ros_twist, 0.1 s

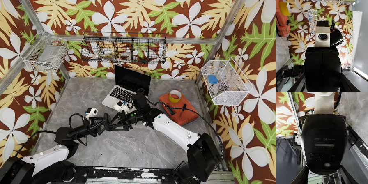R 178 56 264, -37 90 -22, 6 -21 -98, 52. L 205 94 257, 31 -93 22, -4 22 97, 56. Camera -88 -75 888, 61 1 -79, 3 -100 0

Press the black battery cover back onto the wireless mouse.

right_twist: {linear: {x: 0.000, y: 0.000, z: 0.000}, angular: {x: 0.03, y: 0.00, z: -0.05}}
right_gripper: {position: 0.047}
left_twist: {linear: {x: 0.000, y: 0.000, z: 0.000}, angular: {x: 0.00, y: 0.00, z: 0.00}}
left_gripper: {position: 0.046}
